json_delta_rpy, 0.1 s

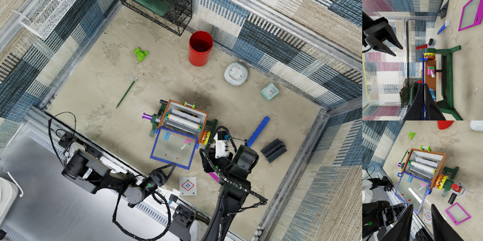R 267 -173 239, 21 65 -73, 56 -69 -45, 36. L 154 -94 138, 95 -32 0, -1 -2 -100, 3. Camera 163 -126 1189, 16 9 -98, 53 -85 0

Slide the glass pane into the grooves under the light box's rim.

{"left": {"position": {"x": -1.0, "y": 0.8, "z": -0.1}, "rotation": {"roll": 0.0, "pitch": 0.1, "yaw": -0.5}, "grip": 0.00}}
